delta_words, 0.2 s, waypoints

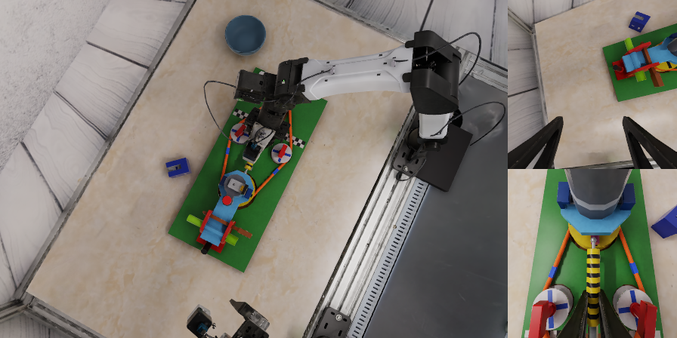R 13 778 161, -26 82 -52, -90 0 45, 15. L -64 632 -220, -48 84 26, 65 14 75, 80. Camera 845, 0 99 13, 100 0 0

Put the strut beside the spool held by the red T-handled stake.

R down 8 tipnear 4 tipleft 1 close 15 L right 1 away 1 tipaway 0 open 1
